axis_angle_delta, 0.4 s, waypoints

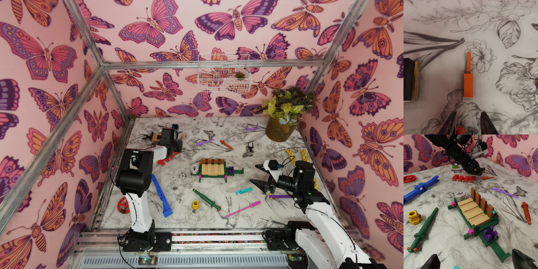R 227 -166 180, 48 83 -28, 87 -50 1, 70. L 494 215 51, 69 -15 -71, -21 -98 0, 28. Camera -120 61 885, 63 1 -78, -1 -100 -2

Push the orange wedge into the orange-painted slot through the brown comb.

right position: 0.0 0.0 0.0; gripper: 6.9
left position: 3.4 -0.5 -3.7; rotation: -0.13 0.90 0.42 0.5; gripper: 3.3
